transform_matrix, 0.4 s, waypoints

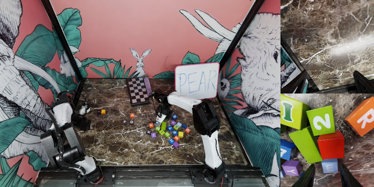R 344 -88 26, -3 -3 -100, 54 84 -4, 49. L 248 424 100, 8 -3 -100, -34 -94 0, 92. Camera -123 87 863, 64 -2 -77, -1 -100 2
right matrix: -0.840 0.541 -0.034 0.344 0.542 0.840 -0.028 -0.088 0.014 -0.042 -0.999 0.026; gripper: 0.049
left matrix: 0.937 -0.342 0.075 0.248 -0.341 -0.940 -0.029 0.424 0.081 0.001 -0.997 0.100; gripper: 0.092

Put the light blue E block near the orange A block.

right matrix: -0.842 0.540 -0.013 0.348 0.540 0.842 -0.019 -0.085 0.001 -0.023 -1.000 0.009
left matrix: 0.937 -0.342 0.075 0.248 -0.341 -0.940 -0.029 0.423 0.080 0.002 -0.997 0.100; gripper: 0.093
